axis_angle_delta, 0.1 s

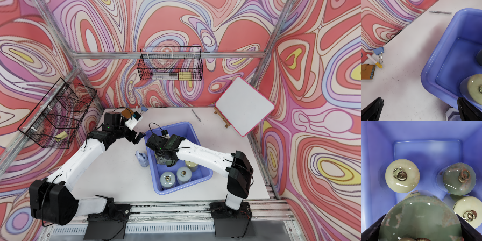R 234 2 177, 43 7 -90, 23 -97 4, 79. L 366 177 225, 64 -41 -65, -66 -72 -20, 93. Camera -125 -54 881, 64 -1 -77, -2 -100 -1

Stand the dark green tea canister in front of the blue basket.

right position: -2.2 -0.3 4.6; rotation: 0.49 -0.46 0.74 2.5; gripper: 5.6
left position: -1.1 -3.1 0.2; rotation: 0.25 0.33 -0.91 9.3
